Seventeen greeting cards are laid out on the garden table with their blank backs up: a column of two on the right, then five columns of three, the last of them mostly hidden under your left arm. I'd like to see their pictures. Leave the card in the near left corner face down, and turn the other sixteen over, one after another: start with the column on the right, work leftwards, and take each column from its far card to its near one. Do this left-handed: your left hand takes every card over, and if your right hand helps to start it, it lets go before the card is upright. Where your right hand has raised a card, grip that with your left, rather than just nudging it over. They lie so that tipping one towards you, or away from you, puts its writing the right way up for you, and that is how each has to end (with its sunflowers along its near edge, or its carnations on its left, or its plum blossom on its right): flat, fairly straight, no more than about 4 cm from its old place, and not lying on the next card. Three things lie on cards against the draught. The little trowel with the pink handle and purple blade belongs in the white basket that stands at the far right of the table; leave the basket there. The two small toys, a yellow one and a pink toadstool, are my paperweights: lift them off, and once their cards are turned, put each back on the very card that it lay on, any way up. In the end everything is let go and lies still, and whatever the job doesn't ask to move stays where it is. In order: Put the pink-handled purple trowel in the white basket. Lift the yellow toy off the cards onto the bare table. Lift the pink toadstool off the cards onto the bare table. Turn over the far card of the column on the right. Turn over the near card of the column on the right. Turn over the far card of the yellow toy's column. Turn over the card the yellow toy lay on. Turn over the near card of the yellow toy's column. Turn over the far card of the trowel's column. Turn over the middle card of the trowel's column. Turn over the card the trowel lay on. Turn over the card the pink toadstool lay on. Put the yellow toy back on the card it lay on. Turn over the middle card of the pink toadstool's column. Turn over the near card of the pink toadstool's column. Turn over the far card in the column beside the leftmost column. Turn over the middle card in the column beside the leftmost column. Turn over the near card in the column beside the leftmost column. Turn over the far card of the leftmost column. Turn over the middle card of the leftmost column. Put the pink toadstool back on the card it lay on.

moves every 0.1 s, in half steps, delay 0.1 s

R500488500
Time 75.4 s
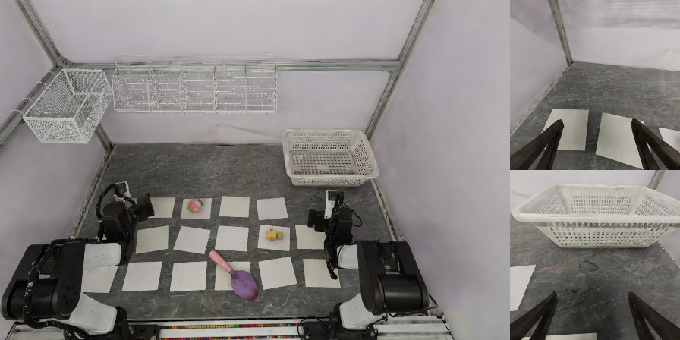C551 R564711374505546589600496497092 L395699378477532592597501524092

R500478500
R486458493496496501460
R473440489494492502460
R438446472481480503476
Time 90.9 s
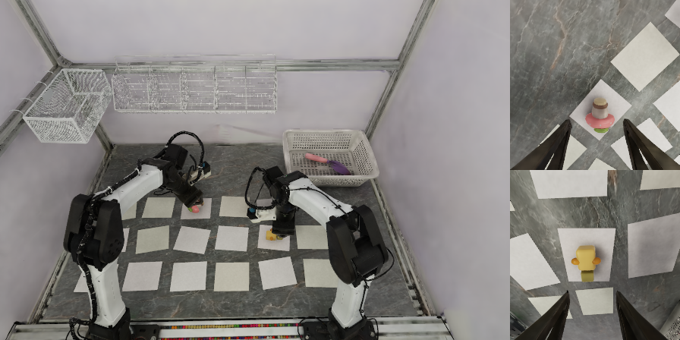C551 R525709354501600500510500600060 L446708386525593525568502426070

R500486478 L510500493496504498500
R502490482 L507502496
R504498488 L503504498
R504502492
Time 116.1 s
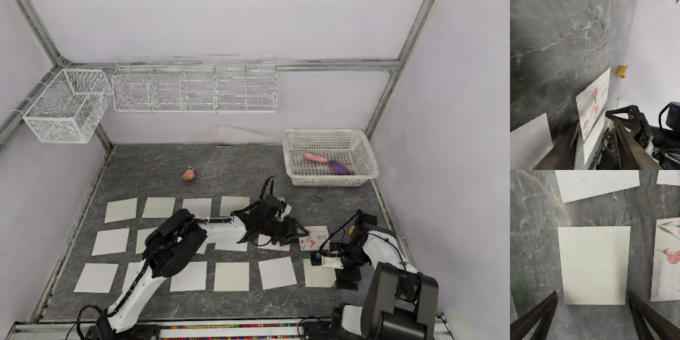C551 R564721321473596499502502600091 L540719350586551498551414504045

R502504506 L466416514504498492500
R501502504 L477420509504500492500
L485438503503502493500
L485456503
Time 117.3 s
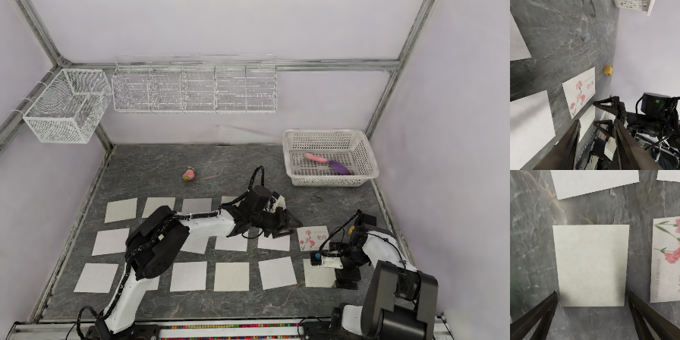C551 R564722322473596500502501600091 L536706352588547500547412502045

L499508498
L500506500
L500506500
L500506500
L500506500
L500504500
L501504502
L500504500
L500504500
L500504500
R500502500 L500504500
L501504502
L501504502
R500502500
R500504500 L501504502
R500504500 L500504500
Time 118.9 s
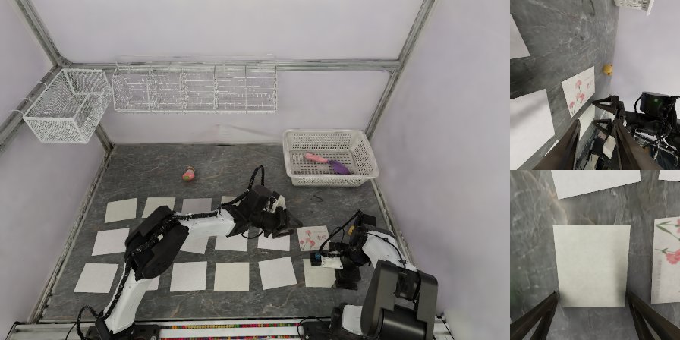C551 R564722322473596500502501600091 L536706352588547499547412502045

R500504500
R499506503
R499508503
R501506502
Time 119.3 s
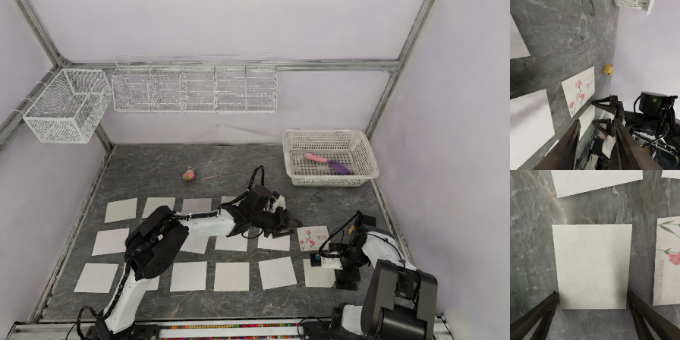C551 R564723322473596500502501600091 L536706352588547499547412502045

R500504500
R500504500
R500506500
R500506500
R500506500
R500506500
R500506500
R500506500
R500506500
R499506498
R500506500
R500506500
R502506499
R502506499
R500506500
R499506498
R500506500499500498494 L486496497514506500526
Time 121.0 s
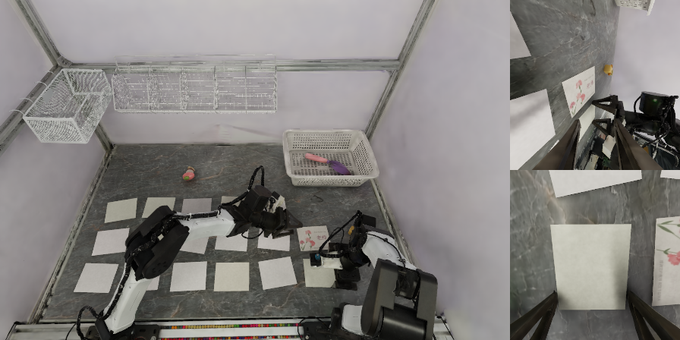C551 R564723322473596500502500600091 L536707352588547499547412502045

R499506498499500498494 L473492492528512498526
R502500499 L459482482563528493514
R503492498 L453456481596542485500
R502472499 L459420479630556477500
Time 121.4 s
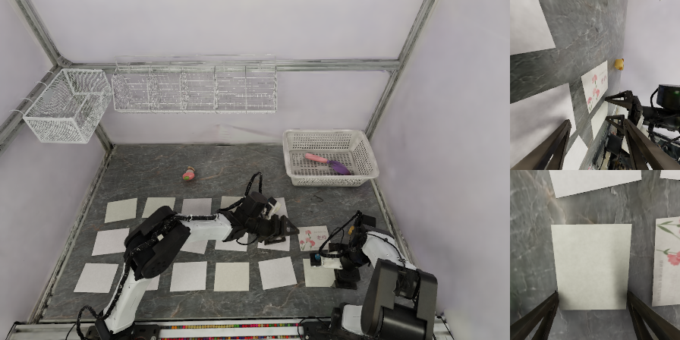C551 R564723322473596500502500600088 L530714349586551498550414488071

R500452500500502500500 L467404479650566471500
R485428510499500506500 L473408475661570470500
R470410520501500509500 L477418470665570473500
R446408527500498517500 L483426468668566473500
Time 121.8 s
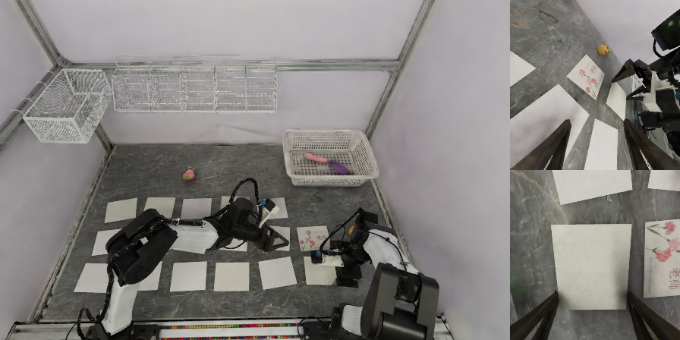C551 R564718323473596501502500600088 L523710344590544501531439427071

R426414526497500524500 L490426468672564473500
R431430520496502522500 L498426468674562471500
R442444515495504521500 L504428463677560472500
R463464503493506514500 L509430463677556472500
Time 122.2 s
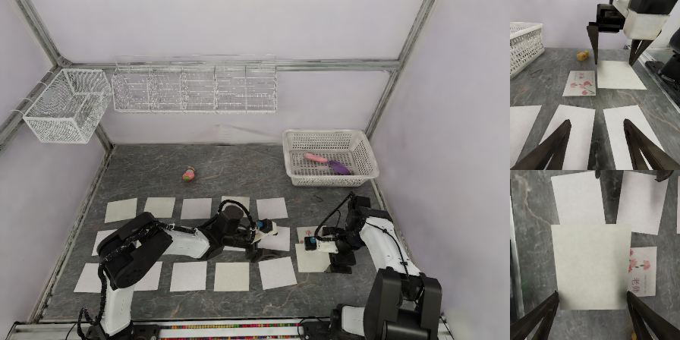C551 R555708329466594501498498600088 L519708340593536502500507400071

R477474501495506511500 L515432458677552472500
R486480500497504507500 L523434455674548471500
R488480501 L527438458671544474500
R491482501 L535448466646534476500
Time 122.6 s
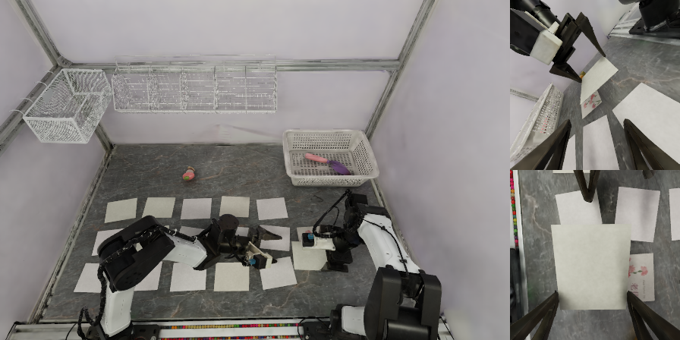C551 R553706329462593500500500600088 L520705334597526502481577439071

R491482501 L538462474617526481500
R492484503 L552480484578516486500
R496488501 L565488492547508490500
R497492499 L565484499526504492488
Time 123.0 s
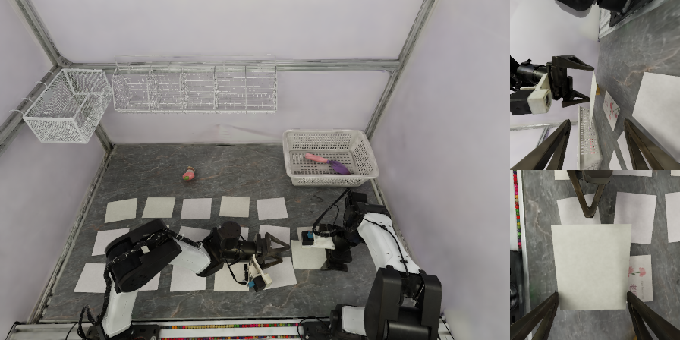C551 R552705329461592499500501600088 L525702329598518499482598490071

R500496500 L553480500513502494488
L531480503507500496493
L518484502
L512488499
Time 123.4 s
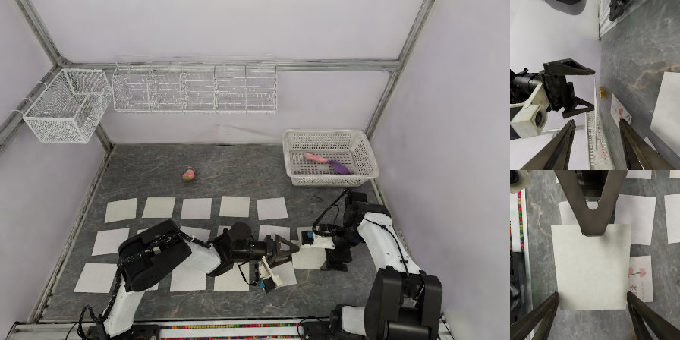C551 R552704329460592499501501600088 L532701329599516500484599499060

L512490497
L511490495
L509492496
L505496497
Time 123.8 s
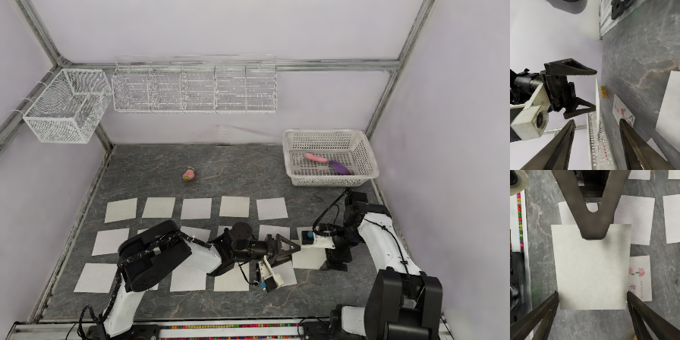C551 R552704329460592499501501600088 L533700329599515500485599500060

hold
hold
hold
hold
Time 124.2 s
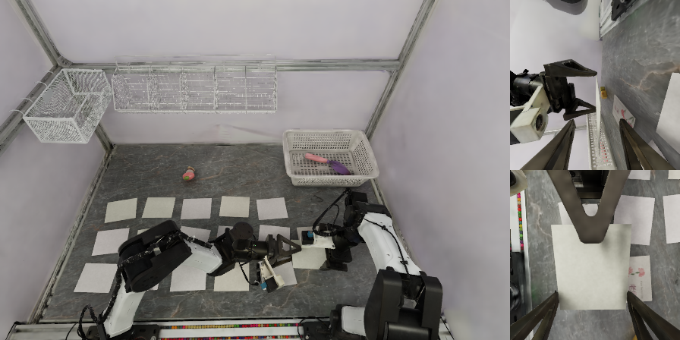C551 R552704329460592499501501600088 L533701329599516500484599499060

hold
L500496500
L500496500500500500460
L500496500500500500460
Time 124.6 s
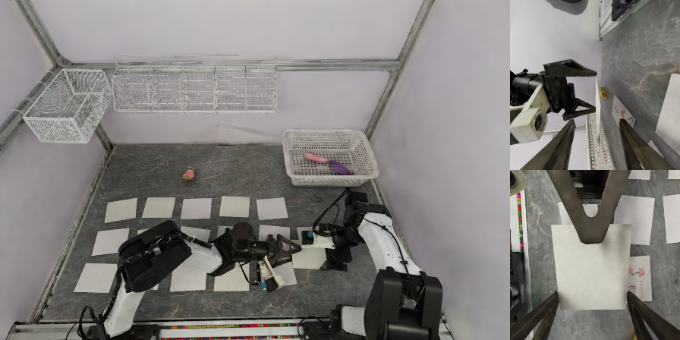C551 R552704329460592499501501600088 L533701329599516500484599498050

L500496500502500499460
L500496500502500499479
L500496500502500499493
hold
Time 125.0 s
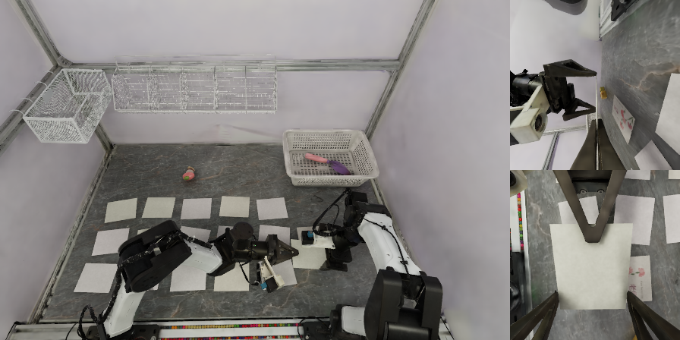C551 R552704329460592499501501600088 L533701329599516500484599499002

hold
hold
R501500502500500500504
hold
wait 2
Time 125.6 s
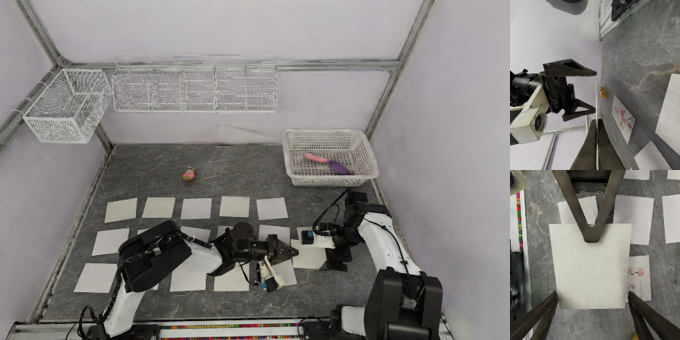C551 R552704330460592500501500600091 L533701329599516500484599498002

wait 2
R506494498
R516486499498502501500
R545476499498510501500
R572472495498520504500
R600480490496530508500 L502498496484498501499
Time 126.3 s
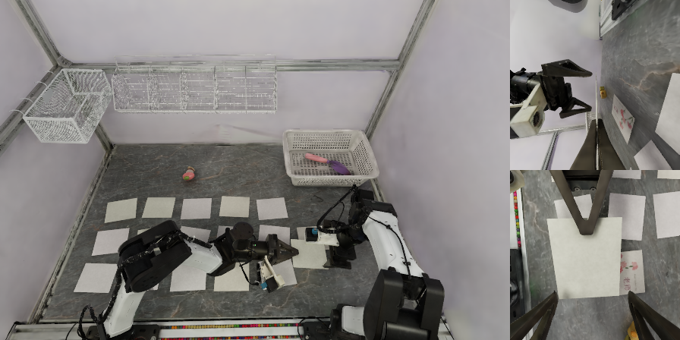C551 R556701331461592504505498600091 L533701329599516500484599498002

R614490486493536512500 L505496497468496502499
R598496513493524514500 L513496494427488506499
R576498540496510515500 L518494495393480510499
R527500579498488518500 L524490493365472512499
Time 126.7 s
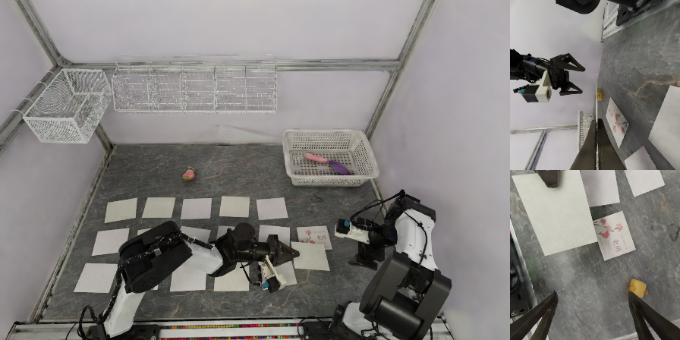C551 R577699333460591512527499596091 L534702328598518499482596479002

R493502597498476518500 L524488493348466514499
R455504591498474518500 L524486496337460516499
R430504579497476517500 L522488497331456518499
R417506559496482515500 L522488497329450519499
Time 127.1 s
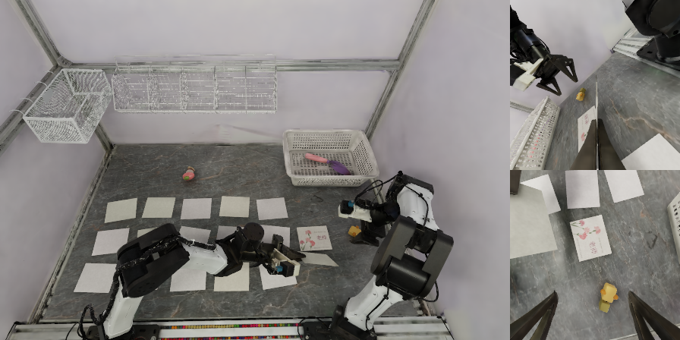C551 R578699350454588509515498599091 L539700326597524499485559420002

R419506555495488513500 L521490495330448521499
R419510555493492512500 L521498495330444521499
R421512558493492512500 L521506495332440520499
R422514563493494512500 L518510495335436520499
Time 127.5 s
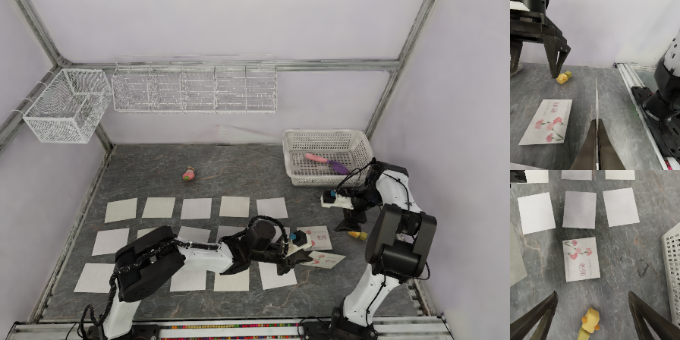C551 R566700360450586504504498600091 L543699325594533499506482402002

R422514563493494512500 L518512495338434521499
R422516560492494510500 L519514497344432519499
R421514558492492510500 L521520498349432520499
R420516557492492510500 L514546500377442518499
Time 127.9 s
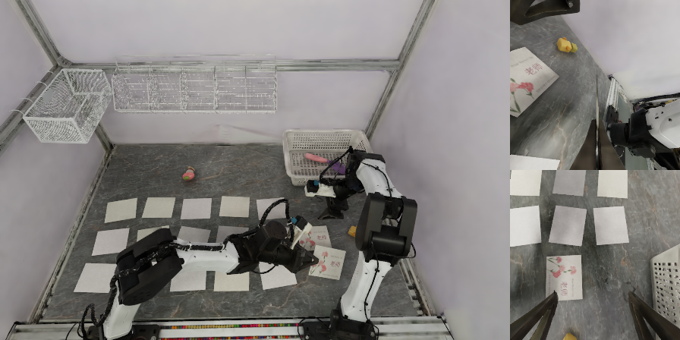C551 R554701372447585500497498600091 L547698322592540499534422447002

R419516555492492510500 L510574500401452519499
R407526541490494510500 L502602503436468517499
R396534529488496508500 L498608504461480514499
R397550512487498506500 L499580506481488508499
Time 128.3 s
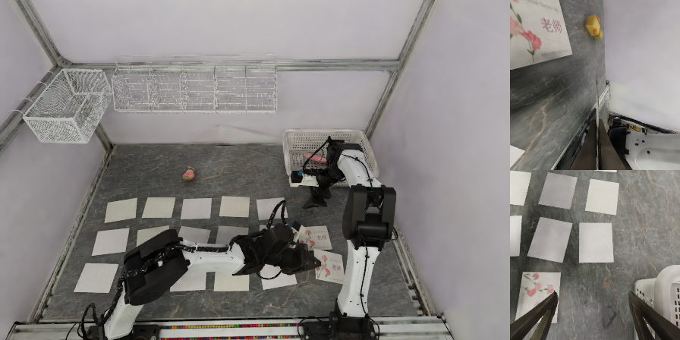C551 R541703382445583498490496599091 L549705321589546498546411494002

R405564506490502507500 L499552506492492503499
R437562504493506504500 L499534506497494499499
R465562502493508504500 L498530504
R485558503494508502500 L495534503499498503540
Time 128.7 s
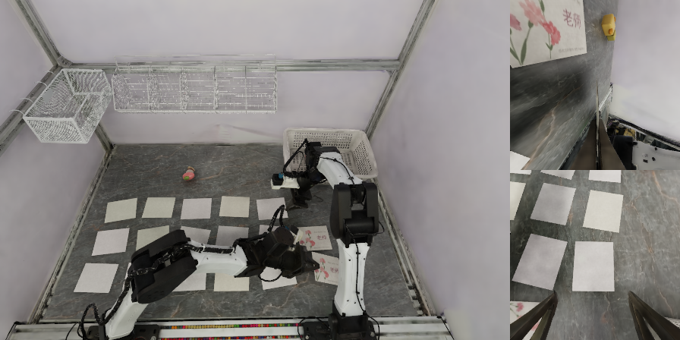C551 R528709383444582494488498599091 L549709321589546499546411501002

R493552500494506502500 L495536503499498506540
R493546497494504502500 L495536503499498506531
R494540495492502503500 L495536503499498506506
R494534492492502503500 L494532502
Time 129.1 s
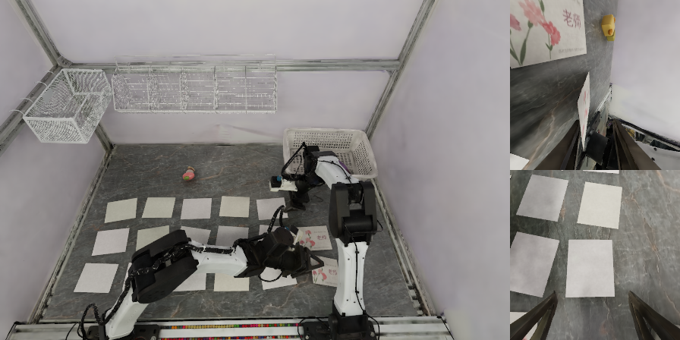C551 R528714384444582496490497599091 L549710321589547499547411502045

R493528490491502501500 L496522501
R495524489491502501500 L497508502
R494522487491502501500 L501498504
R494522487491502501500 L501496502
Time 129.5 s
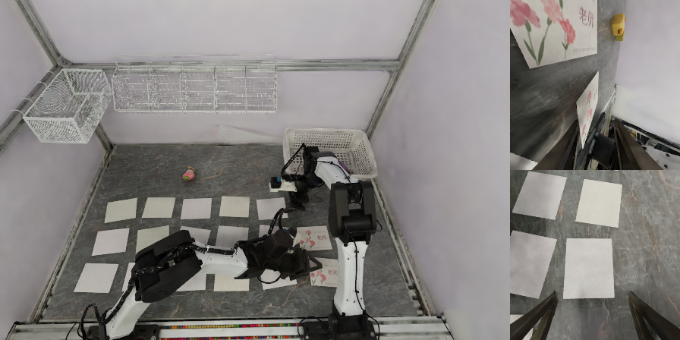C551 R528715385443582496490497599091 L548713321588548499548412502045

R494520487491502501500
R494514492494500502500
R495506496
R496500498
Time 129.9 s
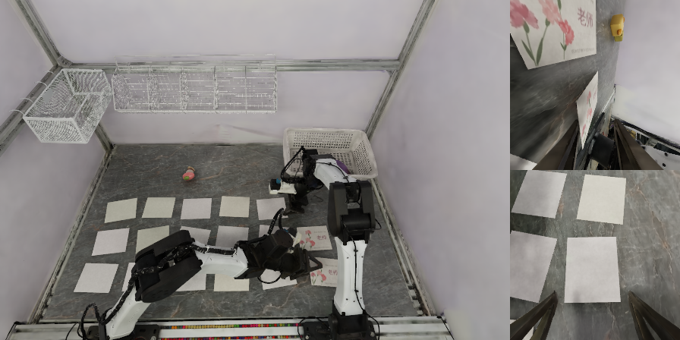C551 R527718383443582494491501600091 L548713321588548499548412502045

hold
hold
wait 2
R499508498 L491500501
R495518496 L481498501
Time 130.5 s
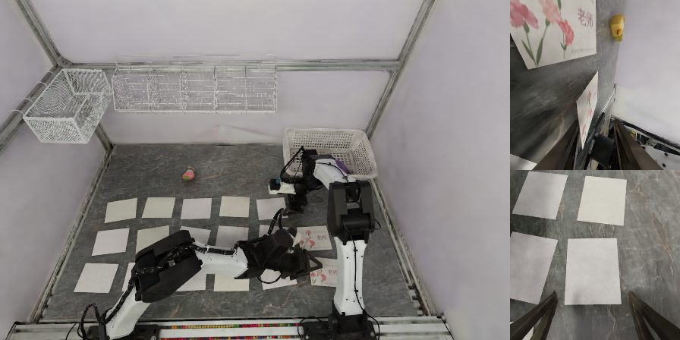C551 R527718383443582494491501600091 L548713321588548499548412502045

R496522498 L464494500
R496520501 L451480499
R499514506 L453448505504500492500
R501512504 L461420510505500489500
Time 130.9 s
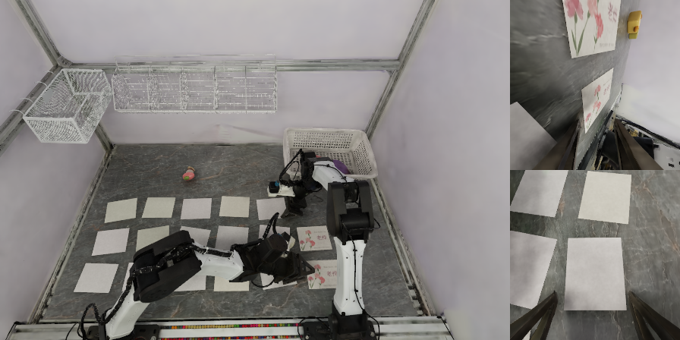C551 R526721382443582493490501599091 L542719320585552499552415504045

R501508504 L480416509507502488500
R501506502 L491426504505504489500
R501506502 L493452500504504495500
R500504500 L492472498
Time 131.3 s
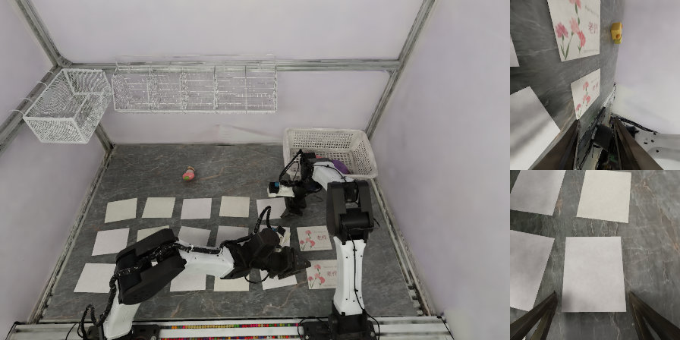C551 R526722383443582494490501600091 L539710321588548501548412502045

R501504502 L492478498
R500504500 L493476500
L494474499
L496474501
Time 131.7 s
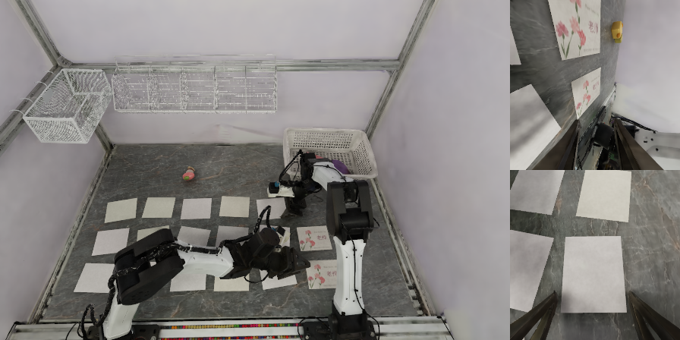C551 R526722383443582494490501600091 L538710321587549500549413502045

L497482499
L497494499
L499504498
L499506498
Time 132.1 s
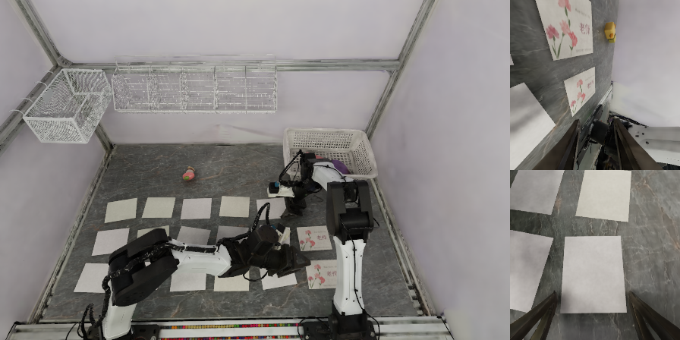C551 R526722383443582494490501600091 L538706321588548500548412501045

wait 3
R500500500
R501502502
hold
R501504502
hold
R501502502
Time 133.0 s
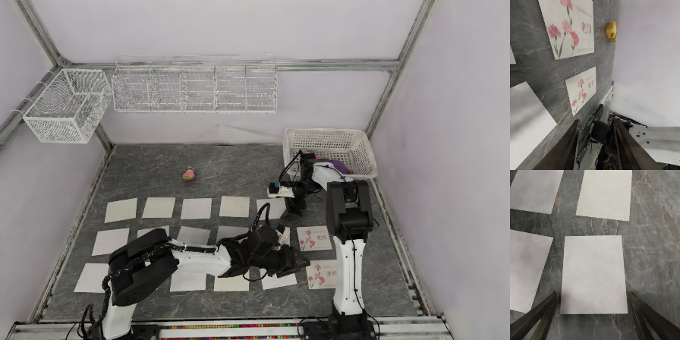C551 R526723383443582494490501600091 L538707321588548500548412501045

hold
R501504502
R500506500
R500510500
R500508500
R501504502
R503504501
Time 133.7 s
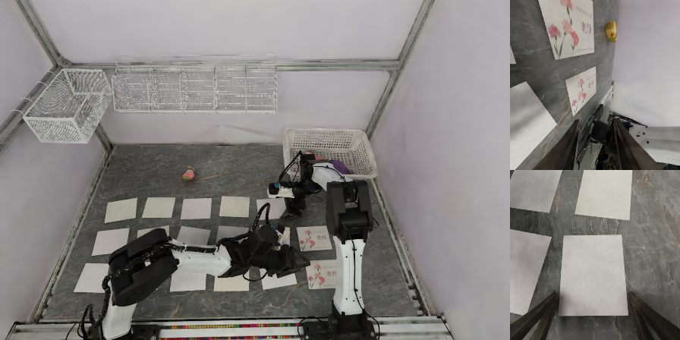C551 R526723383443582494490501600091 L538707321588548500548412501045

R502506499
R502506499
R502506499
R502506499
R502506499
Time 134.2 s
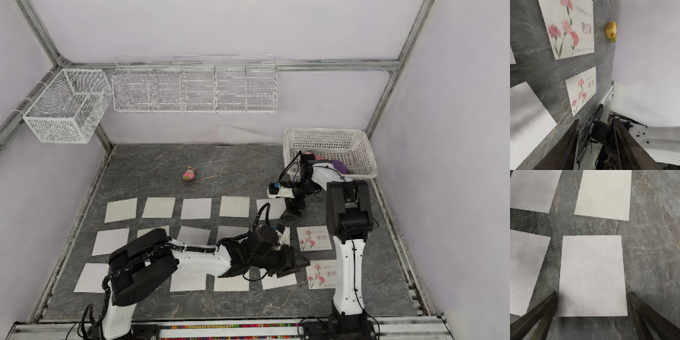C551 R526723383442581494490500600091 L538706321588548500548412501045

R502506499
R502504499
R503504498
R503504498
R503504498
R503504498
R503504498
R503504498
R503504498
R503506498499498498494 L456498510513506498526
R503506498499498498494 L413492521527514496526
R503498498 L370480547560530493514
R504488499 L362444572594546482500
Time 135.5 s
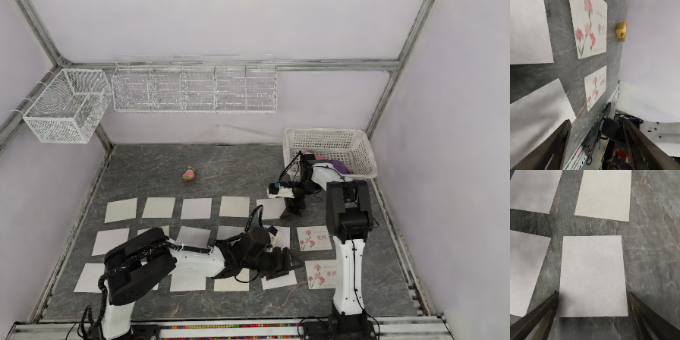C551 R526723383442581494490500600088 L528712322586551500551414497071

R500464500498500501500 L372424582625562473500
R496440498 L379432578642570474500
R486408497498504511500 L396446571652576479500
R473378504502508521500 L407452566657576483500
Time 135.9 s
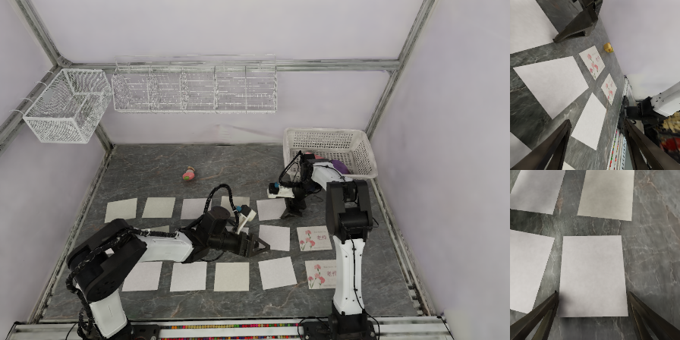C551 R526722382443581491490504599088 L505707339590544506540426446071

R466372506506508527500 L430454564663574484500
R461368507509510530500 L444458567669572485500
R466382511512506525500 L467464573672568487500
R473400514512504521500 L482470580675564488500
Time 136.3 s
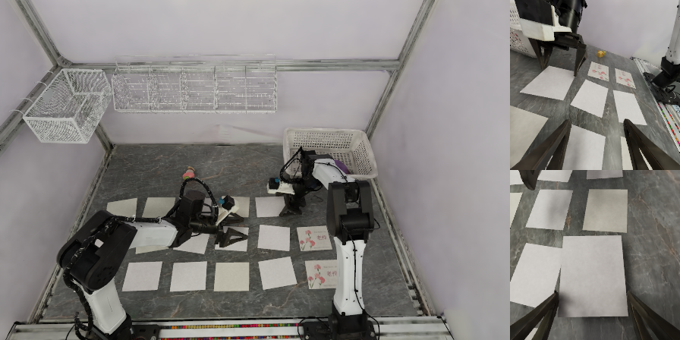C551 R524716381438578490493507599088 L492703353594535508515483403071

R477414513514502517500 L499474580676558489500
R479422512513502515500 L512474581675554490500
R481426511515502514500 L526476581673548491500
R482426512515502514500 L532478582671542493500
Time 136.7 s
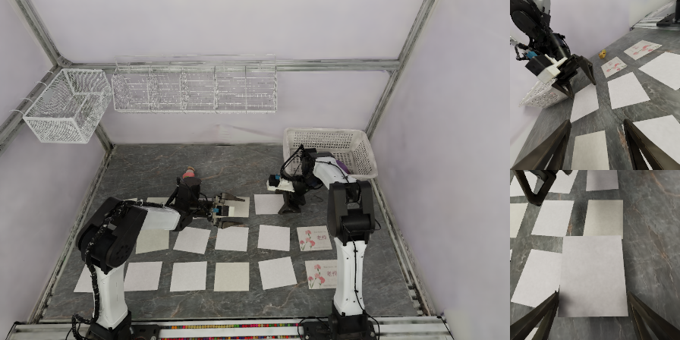C551 R523713381436576491494507600088 L492701368597525508491560420071

R483432511513502513500 L526482570647534492500
R490450510511500509500 L514484556624526493500
R493476504505500504500 L528488534584520496500
L545492520553514496500
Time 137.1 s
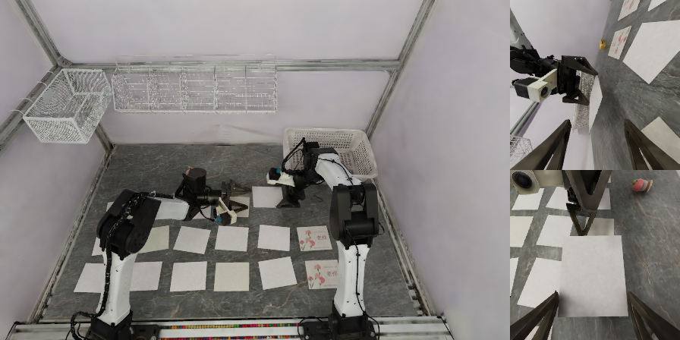C551 R521704383432573496495501600088 L496701379598517508485597479071

R502508499 L552496508528510498489
R502508499 L549500501513508498489
R503508501 L534502496504504499493
R503508501 L518500502
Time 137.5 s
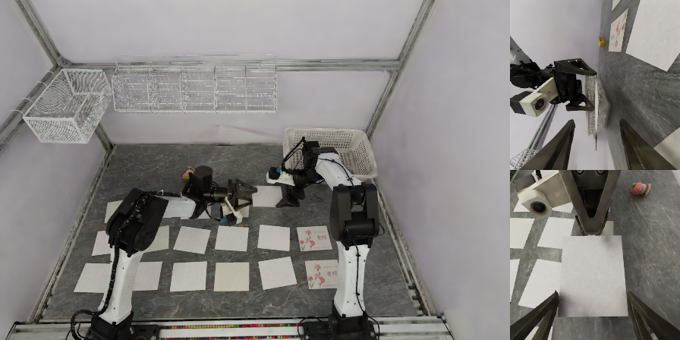C551 R521703383431573496495501600088 L502700381599514506486599496061

R503508501 L508498504
R503506501 L507500503
R503506501 L507500503
R503506501 L506500501
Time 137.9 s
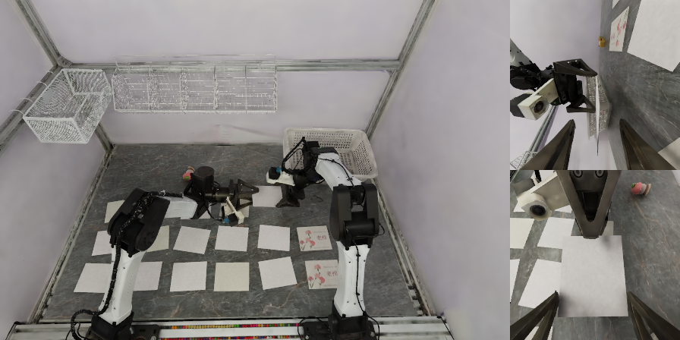C551 R521703383431573496495501600088 L503700381599514507486599498060

R503506501 L506502501
R503506501 L504502499
R503506501 L503504498
R503506501 L502504496
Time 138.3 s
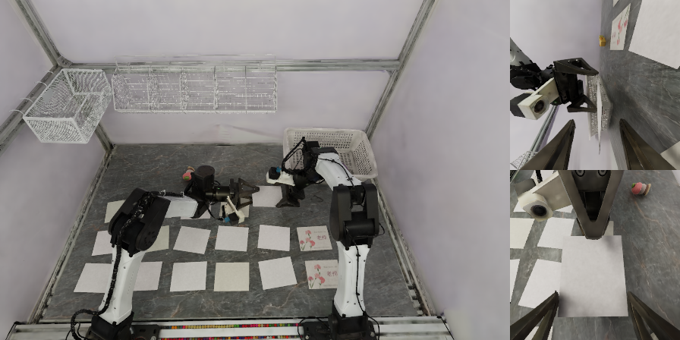C551 R521703383431573496495501600088 L503700382599514507486599498060

R503506501 L502504496
R503506501
R503506501
R500506500
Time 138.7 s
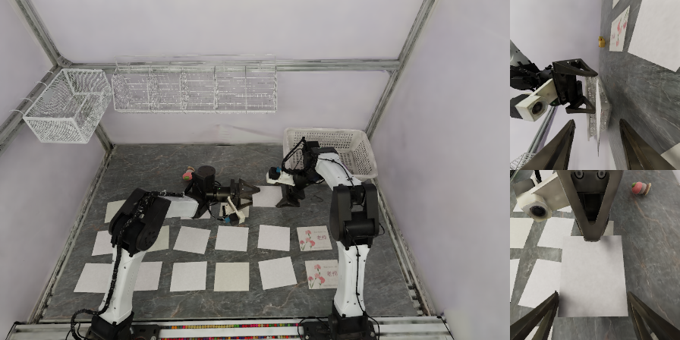C551 R521703383432573496495501600088 L504700381599514506486599497060

R500504500
hold
hold
hold
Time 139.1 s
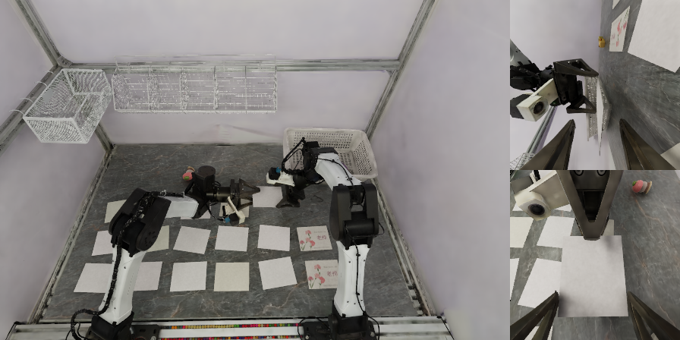C551 R521704383432573496495501600088 L504700381599514506486599497060

hold
L500498500500500500460
L500498500500500500460
L500498500500500500460
L500500500500500500479
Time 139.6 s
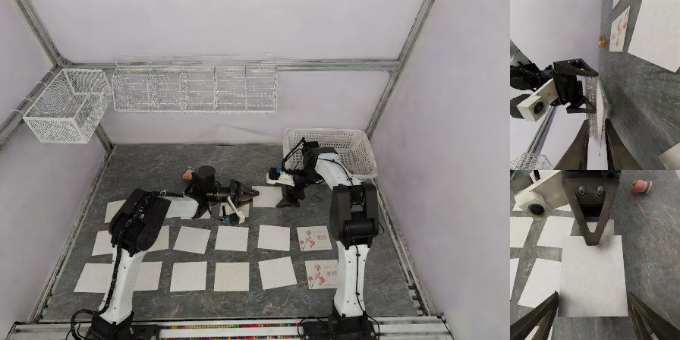C551 R521704383432573496495501600088 L504700381599514506486599496014

L500498500500500500492
L498494501
L498494501
L498494501
R499500503503500501504 L498496501
L498496501
